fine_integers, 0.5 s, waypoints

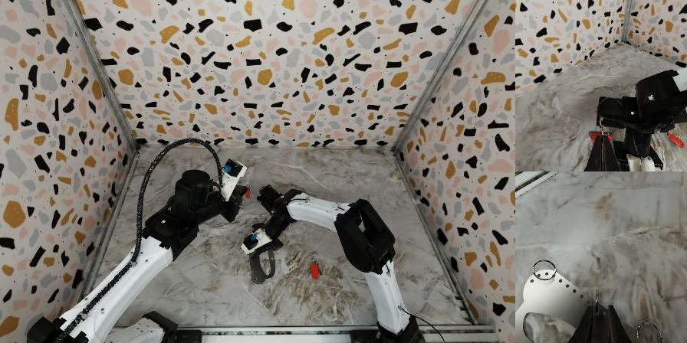R 246 67 29, -42 56 -71, 76 64 6, 15. L 316 95 280, 66 -65 -37, -69 -72 1, 2. Camera -115 75 875, 64 -2 -77, -1 -100 2
24645,6662,2899,-9896,-22009,-4810,1494,31615,9502,28046,21363,-8531,14349,235

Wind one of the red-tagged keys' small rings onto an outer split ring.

24354,6675,2601,-9964,-21976,-4694,1374,31606,9492,28048,21357,-8535,14344,0
